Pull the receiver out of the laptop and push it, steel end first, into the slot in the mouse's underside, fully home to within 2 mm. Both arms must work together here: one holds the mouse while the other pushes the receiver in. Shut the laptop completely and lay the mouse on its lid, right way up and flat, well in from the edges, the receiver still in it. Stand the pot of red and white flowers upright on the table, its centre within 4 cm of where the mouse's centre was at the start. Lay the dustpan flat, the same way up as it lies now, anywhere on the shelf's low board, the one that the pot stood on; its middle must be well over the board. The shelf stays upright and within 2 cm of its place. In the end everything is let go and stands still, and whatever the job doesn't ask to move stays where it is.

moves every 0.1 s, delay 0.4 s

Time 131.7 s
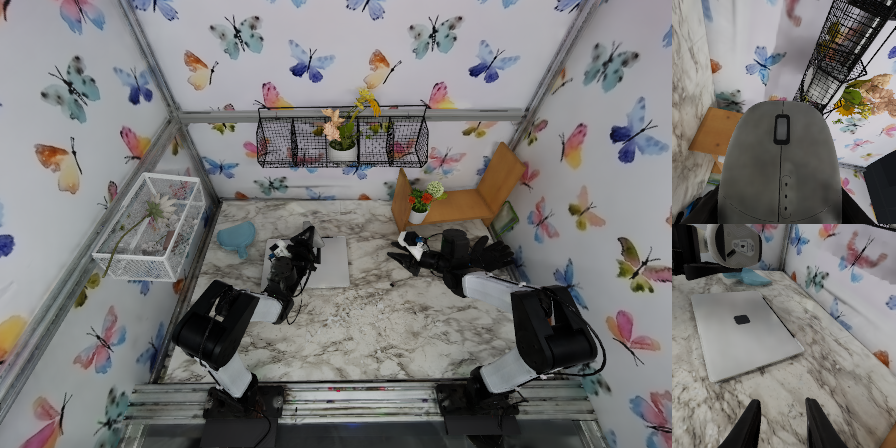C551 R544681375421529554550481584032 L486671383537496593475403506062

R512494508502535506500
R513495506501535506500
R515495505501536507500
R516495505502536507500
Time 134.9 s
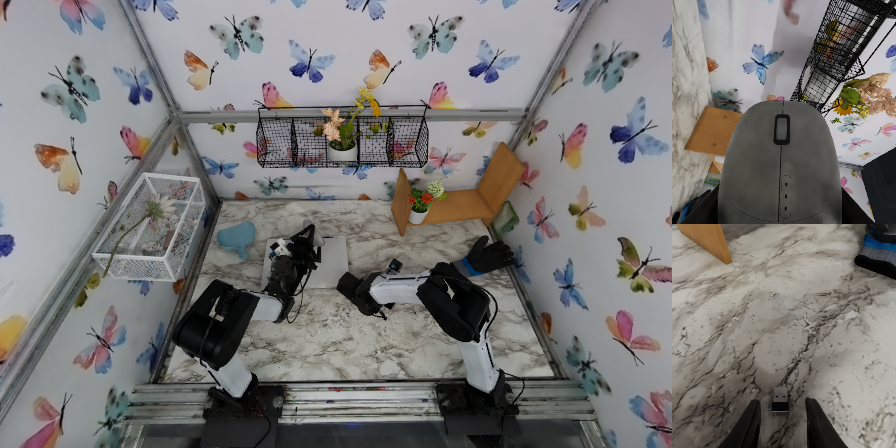C551 R551714364554555564576500435032 L487670384538495592474404506062

R502493500506499495500
R502494500505499495500
R503495500504500496500
R504497500503500497500
R504499500
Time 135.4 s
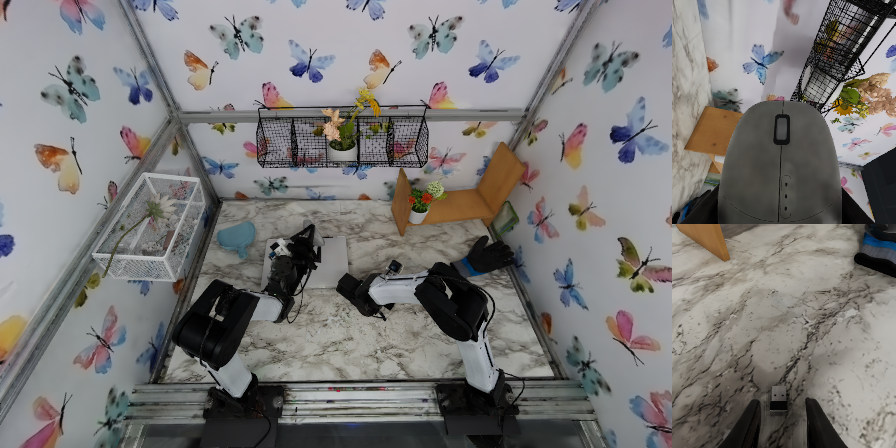C551 R551714364555554564576499436032 L487670384538495592474404506062

R503500500
R500500500
hold
hold
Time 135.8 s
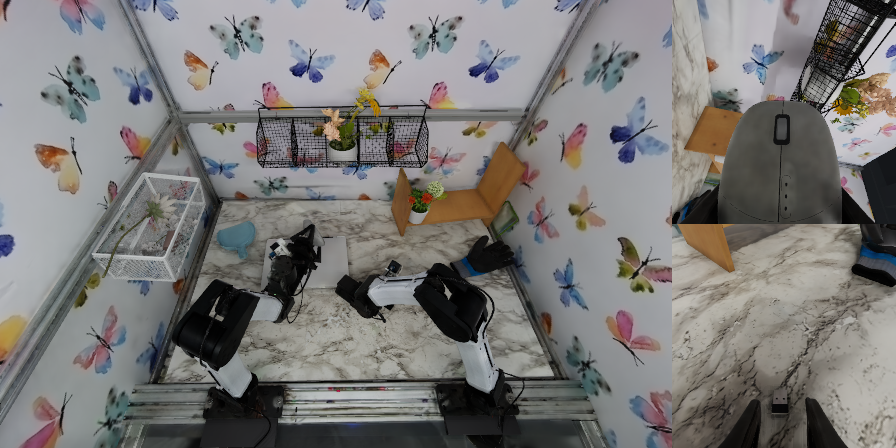C551 R551713364556550566577499436032 L487670384538495592474404506062

R499503500
R498505501
R497509501499501500500
R497511501
R496510502
R495507502
